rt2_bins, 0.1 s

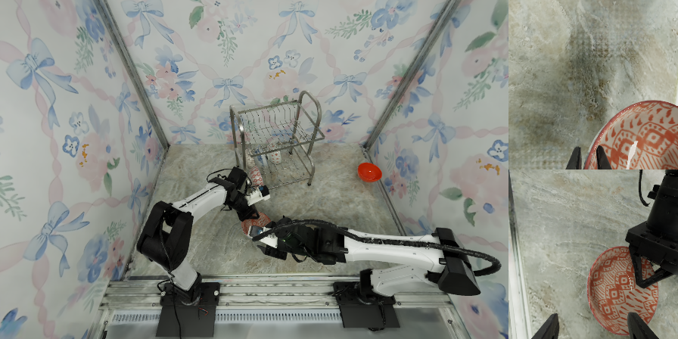R 139 53 184, 38 63 -68, 93 -25 28, 55. L 261 74 103, -4 -59 -81, -90 -32 28, 12. Camera -125 87 877, 63 -1 -78, -1 -100 1

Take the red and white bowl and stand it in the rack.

0 128 128 128 128 128 128 102 129 128 128 128 128 128 255
